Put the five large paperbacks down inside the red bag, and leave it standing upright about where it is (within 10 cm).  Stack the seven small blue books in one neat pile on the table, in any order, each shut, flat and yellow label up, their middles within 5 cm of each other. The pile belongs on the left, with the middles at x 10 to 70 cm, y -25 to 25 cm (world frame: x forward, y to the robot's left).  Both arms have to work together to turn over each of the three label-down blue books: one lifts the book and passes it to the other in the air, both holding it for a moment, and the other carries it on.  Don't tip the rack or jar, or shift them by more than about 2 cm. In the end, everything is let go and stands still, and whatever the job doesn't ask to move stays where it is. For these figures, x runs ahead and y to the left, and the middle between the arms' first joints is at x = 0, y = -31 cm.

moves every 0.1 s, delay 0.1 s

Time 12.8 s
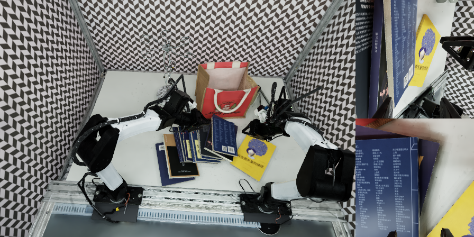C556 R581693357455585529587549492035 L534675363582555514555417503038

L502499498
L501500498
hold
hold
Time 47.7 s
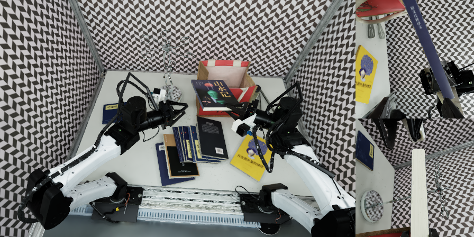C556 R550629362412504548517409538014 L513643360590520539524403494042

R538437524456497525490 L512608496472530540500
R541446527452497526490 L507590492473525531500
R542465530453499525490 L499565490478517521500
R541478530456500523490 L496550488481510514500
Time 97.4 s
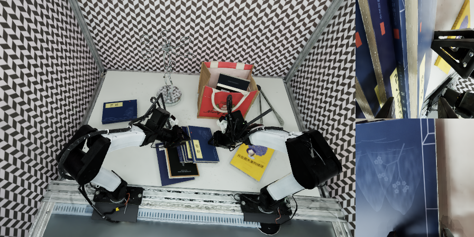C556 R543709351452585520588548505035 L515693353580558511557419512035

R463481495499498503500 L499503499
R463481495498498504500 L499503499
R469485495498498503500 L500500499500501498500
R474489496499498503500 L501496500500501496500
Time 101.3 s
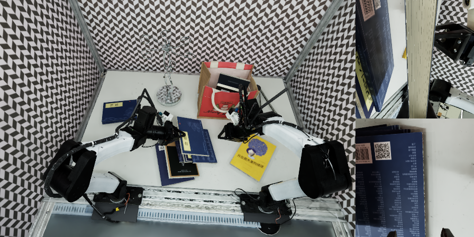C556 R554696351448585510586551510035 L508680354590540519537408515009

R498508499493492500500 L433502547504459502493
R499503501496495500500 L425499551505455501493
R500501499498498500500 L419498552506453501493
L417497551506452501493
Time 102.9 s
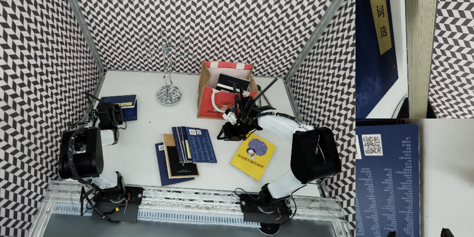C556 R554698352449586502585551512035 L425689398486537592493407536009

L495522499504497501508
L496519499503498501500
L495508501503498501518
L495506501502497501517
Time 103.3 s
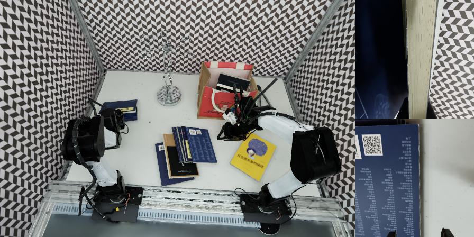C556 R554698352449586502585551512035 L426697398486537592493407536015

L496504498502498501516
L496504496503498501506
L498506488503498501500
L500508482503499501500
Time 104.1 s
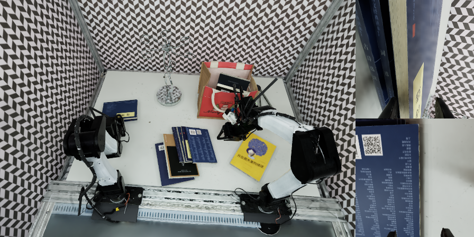C556 R554698352449586502585551512035 L427703387487541590492409540031

L498477474496499502500
L497470484499498502500
L496486490497498502500
L496496495497498501500
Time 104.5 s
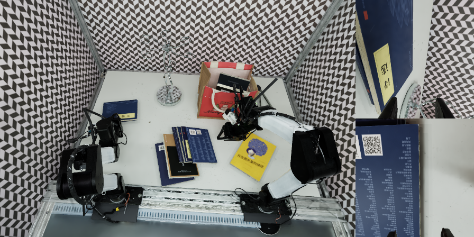C556 R554698352449586502585551512035 L428687383487531594493405530031

L496507497495498501500
L496509497495498501500
L496506498496498501500
L496504499497498501500
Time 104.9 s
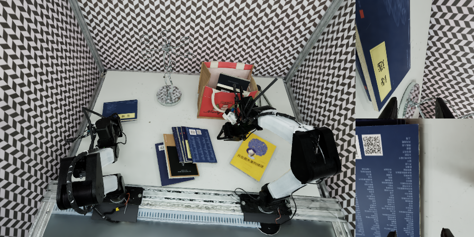C556 R554698352449586502585551512035 L428688382487533593493406533031

L495503499498498502500
L496503499498498502500
L496503499
L497502499
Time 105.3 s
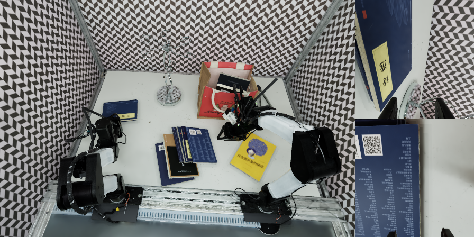C556 R554698352449586502585551512035 L427688382487534593493406534031

L497501500
L497501500
L498500500
hold
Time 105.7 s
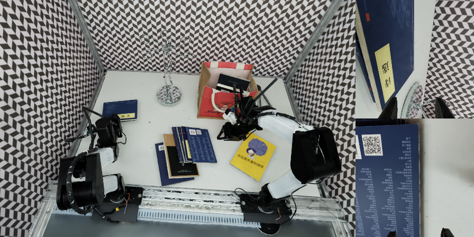C556 R554698352449586502585551512035 L427688382486535593494406534031

hold
hold
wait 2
R497502505505503500500 L512508494495507500500
R494504510511507501500 L524516488490514501500
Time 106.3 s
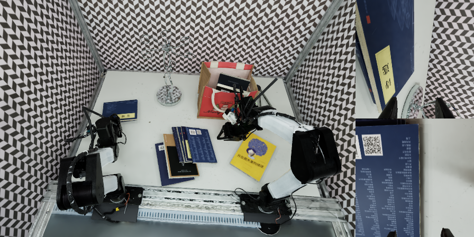C556 R554698352448586503585551512035 L427689382485536592494407535031

R492512509514509502500 L545515476486526502500
R490518505515509502500 L561512467483536503500
R489524502511507500500 L576504460483545504500
R488527501507506499500 L583500456483550504500
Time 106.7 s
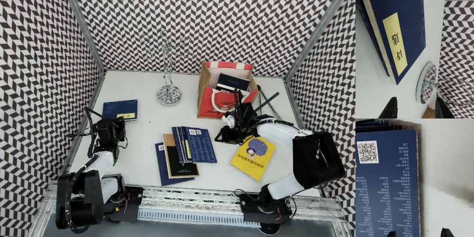C556 R551705351447584513585552510035 L440687377508543590510410542031

R488521501505504499500 L586503454482552504500
R489518499503503499500 L585506452482552504500
R490512500502501499500 L584505451483552503505
R490507501 L582499451486551502505
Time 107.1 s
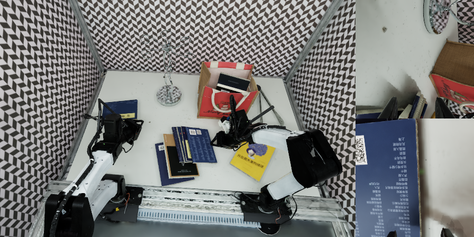C556 R546710350447583515585552509035 L468684367547554569537416540033

R493504502502499499500 L582494453489550500500
R496502502502499499500 L581489455492549499500
R498501503503499499500 L574493464495543497500
R498500503503499499500 L567496473499536496500
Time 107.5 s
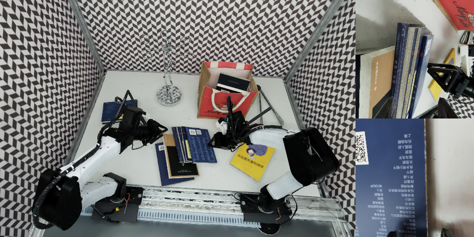C556 R545711350447584514585552510035 L495681357573560533555420523035

R499500503503499499500 L548515481498523496500
R499500503503499499500 L534529487497513497500
R499500503503499499500 L520534491497506498500
R499500503503499499500 L513536491496503499500
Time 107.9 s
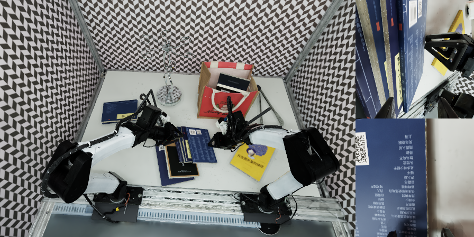C556 R544711350447583514585552510035 L508688353578561517559421514035

R500500502 L509524492497502498500
L507513495498501497500
L505502497499501497500
L503498496499501497500
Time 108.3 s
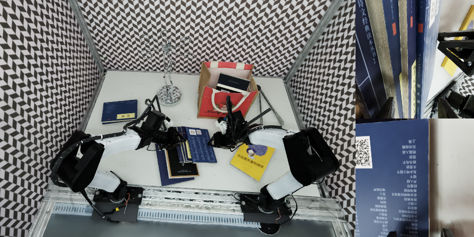C556 R544711351447583516585551512035 L510693353578560516558420514035

L502500494497501498500
L501501493497501499500
L501501493497501499500
L501501493497501499500
L501501493497501499500
L501501493497501499500
L501501493497501499500
L501501494497501499500
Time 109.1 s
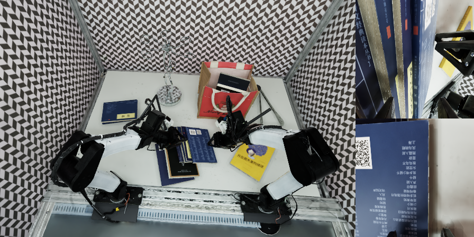C556 R544711351447584516585551512035 L510693352579560516558420514035

L501501495
L500501496
L499502497
L499501498
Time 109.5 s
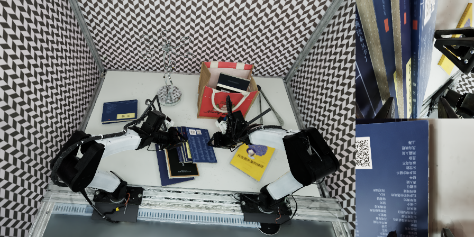C556 R544711351447584516585551512035 L510693351579559514558420515035

hold
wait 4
R499500499 L499501501
R498500500500501500500 L499502501501500500500
R493497504501502501500 L500502501
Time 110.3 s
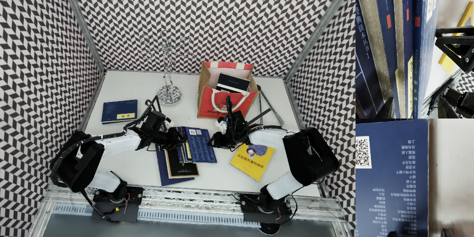C556 R544711351447584516585551512035 L510693351579559514558420515035

R489493509502502501500 L500503501
R486492508502503501500 L500502502
R484492508502503500500 L500501503
R481490505500504500500 L501501503
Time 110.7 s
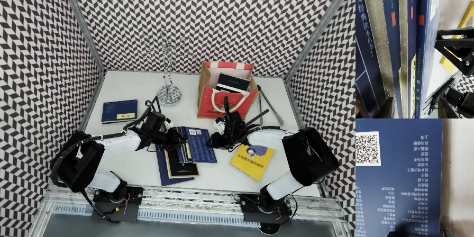C556 R542711350448584516586550512035 L510694350579560514558420516035

R476488502499503500500 L501501503
R469484500 L501501502
R466483498 L500502502
R466483498499501503500 L500502501
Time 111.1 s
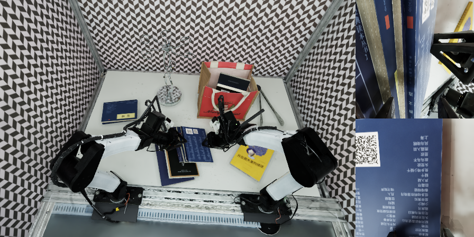C556 R535708349450585517587549511035 L510693351580559514557419515035

R467484498499501503500
R472485500 L502499500499500498496
R475487501499500503500 L503496501499500496500
R478489501500498504500 L504494501500500492474
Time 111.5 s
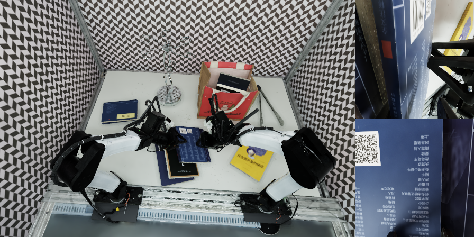C556 R529705348451586517587548510035 L510694351580559514557419515032

R480490502500498505500 L506490502501500488477
R483490499500496506500 L509487502503501485481
R486490496501494506500 L508487502502501485488
R493487492500493506500 L506485501501500487490
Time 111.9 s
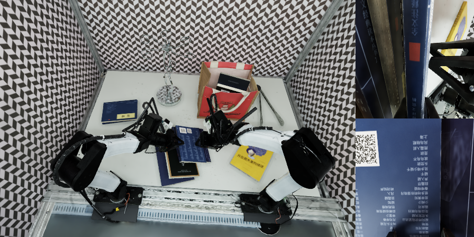C556 R529705348453586517588546509036 L509694351585551515550414513011

R500484489499492505500 L504483500501500489491
R517479489499491505500 L502477500499500490492
R537478493499494502500 L501468500498500490493
R555476502502503499500 L499447507502496486493
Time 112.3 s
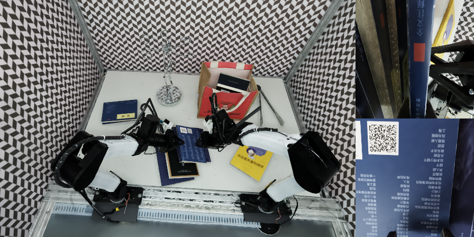C556 R533699346448584515585550514035 L510692350588545515543411514009

R563477506504510496500 L498431514506492483493
R553467497514521498508 L500419521509486478493
R543458491523530501508 L502414525511482473493
R525443479532539515508 L504417532512478470493
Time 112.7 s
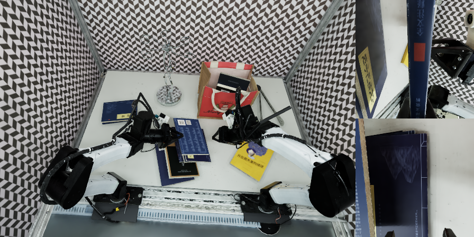C556 R550689346453581535587548506042 L508674354592529527527404512009

R513429480537547529500 L504420537513474467493
R498423485532546549500 L504436531511478472493
R491419495526543564500 L503445525510482477493
R485429506513537571500 L499459518509488485493
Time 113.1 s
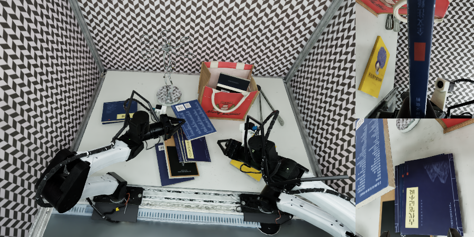C556 R543670334444542571565576507046 L510661362589507545504400508009

R480434509506531575500 L498470511507492490493
R480437517502524568500 L498477507506495493493
R480441521501518559500 L499481504505497495493
R485456522501511541500 L499482503504498495493
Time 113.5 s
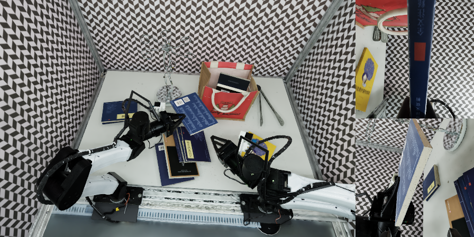C556 R531659336445511583519598499046 L510658364587503550501400505009

R488473520501506525500 L500482503504498495493
R495484515501504514500 L500482503504498495493
R500489511501503508500 L500482503504498495493
R500489506501502506500 L500483502504498495493
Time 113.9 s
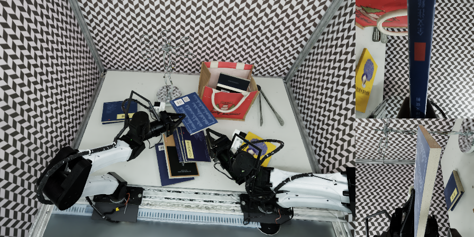C556 R527658340449505586506600497046 L510657364586502550500400504009

R501489504501501505500 L500485502504499496493
R500490504501501504500 L500488501503499497493
R500491504501501504500 L500491501
R500491504501501504500 L500494501
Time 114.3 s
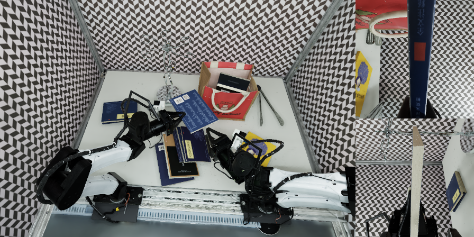C556 R528658341449505586505600497046 L509655364586498551497400502009

R500491504501501504500 L500495500
R500491503501501504500 L500495500
R499492501501500503500 L500496500
R499493501 L500497500
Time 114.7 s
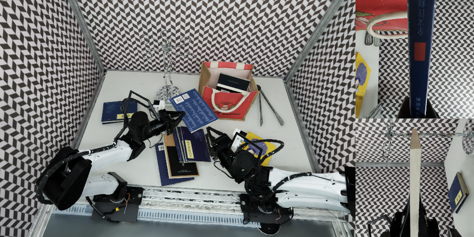C556 R528656341450503586503600498046 L509654364586497552496400501009

R499496500
R500498500
hold
hold
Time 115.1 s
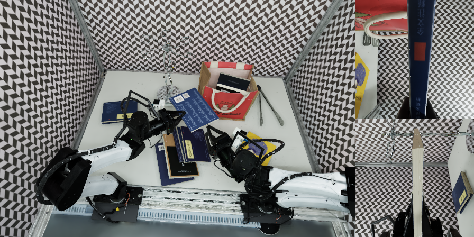C556 R527655342450502586501600498046 L509653364586497552496400501009

hold
R498499502
R496497503500499501500
R493497510501500501500
R491498515
R490498520501501501491
R490498520501501501491
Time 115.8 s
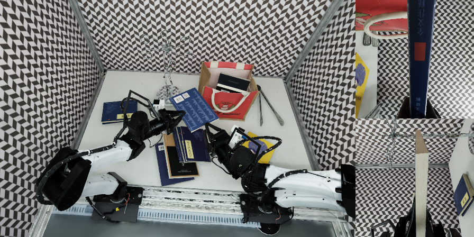C556 R525655346451503587502600498042 L509653364586497552496400501009

R492496516501500502472
R494497511501500501477
R497498506500500501474
R499500502500500500485
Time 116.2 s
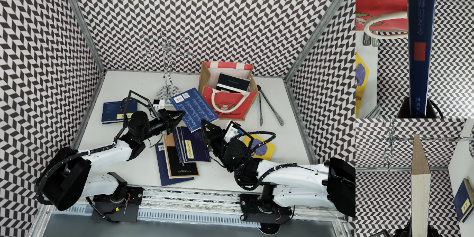C556 R523655351452502588501600498008 L509653365585497552496400501009

R499500501500500500492
R500500501500500500492
R499500501500500500492
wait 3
L500501499500501500514
L500501499500501501512
L497504495499502501537
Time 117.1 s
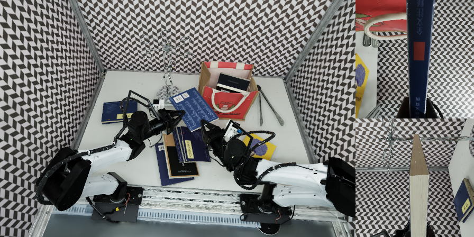C556 R523656351452503588502600497008 L509653365585497552496400501020

R501496499 L494508491497503502527
R501496499503500498492 L483514483495504504514
R500496499506499494492 L473523477492504505500
R497496500513498482492 L455530476490500506500
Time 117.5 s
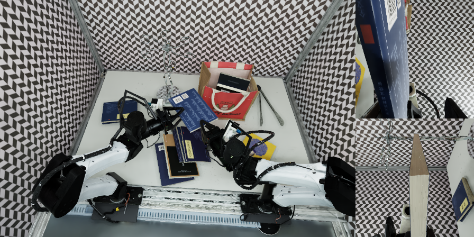C556 R522656351451503587504600499008 L505650361586494551494400499046

R494496502520497472492 L445531477489497505500
R489500506530496456492 L436529489490489504500
R485502508539494445492 L435529498490484503500
R482503509545493437492 L447529506489484503500
